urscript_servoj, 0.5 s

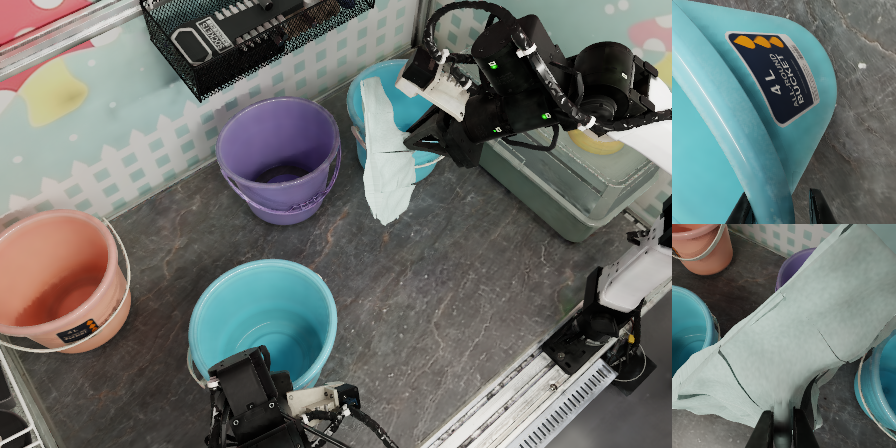R joints 31 87 115 -68 -2 -1, 323 -101 382, 63 42 -65, 55 -83 0, 9. L joints -13 53 54 -62 7 104, 216 236 171, 45 -23 -86, -76 40 -51, 24. Camera 7 286 962, 41 -32 -86, -62 -79 0
servoj([0.5456, 1.5267, 2.0001, -1.1939, -0.0355, -0.0177]) # right
rq_move(231) # right
servoj([-0.2296, 0.9311, 0.9411, -1.0740, 0.1291, 1.8147]) # left
rq_move(190) # left

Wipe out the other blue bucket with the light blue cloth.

rq_move(255) # right
servoj([-0.2349, 0.9321, 0.9413, -1.0705, 0.1241, 1.8089]) # left
rq_move(240) # left
